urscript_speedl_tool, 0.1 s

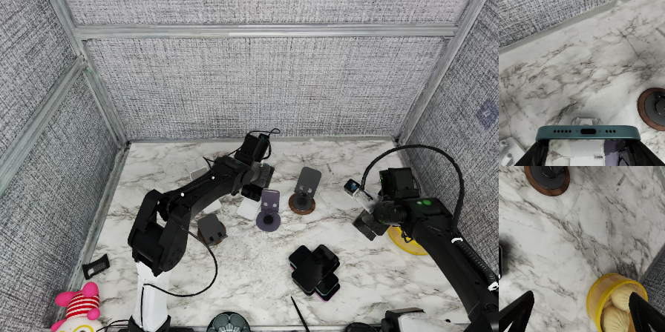R 335 727 437, -2 86 52, 68 -37 64, 91. L 21 743 605, 22 74 63, 91 7 -40, 71. Camera 896, 0 77 64, 100 1 0

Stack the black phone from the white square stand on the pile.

speedl(in_tool([0.000, 0.000, 0.000, 0.00, 0.00, 0.00]), a=5) # right
rq_move(0) # right
speedl(in_tool([0.045, -0.001, -0.032, -0.01, 0.03, -0.05]), a=5) # left
rq_move(98) # left
